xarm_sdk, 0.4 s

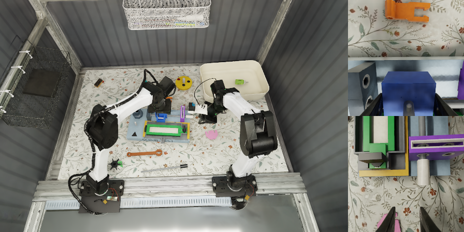R 302 -171 85, 4 48 -87, 100 -10 -1, 33. L 362 26 89, 26 -4 -97, -10 -99 1, 60. Camera -182 -48 959, 50 1 -86, -3 -100 -3
right.set_servo_cartesian([301.7, -171.4, 85.1, -179.6, -29.1, 84.1])
right.set_gripper_position(303)
left.set_servo_cartesian([361.8, 25.5, 89.3, 179.4, -15.2, -5.6])
left.set_gripper_position(549)

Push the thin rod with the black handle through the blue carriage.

right.set_servo_cartesian([213.0, -161.0, 91.1, -179.0, -28.2, 86.6])
right.set_gripper_position(448)
left.set_servo_cartesian([361.8, 25.5, 89.5, 179.4, -14.8, -5.6])
left.set_gripper_position(533)
